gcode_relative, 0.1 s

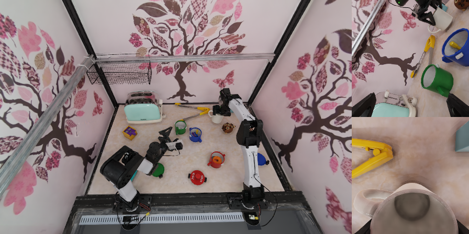R 553 -257 82, 33 4 -94, -8 -99 -7, 78. L 339 82 148, 83 -56 -4, -29 -37 -89, 93. Camera -139 68 879, 65 0 -76, -2 -100 -1

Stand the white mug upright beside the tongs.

T1 G91 G1 X0.2 Y0.1 Z0.4 A0.0 B0.1 C0.1 S37.1
T2 G91 G1 X0.0 Y0.0 Z0.0 A0.0 B0.0 C0.0 S93.6
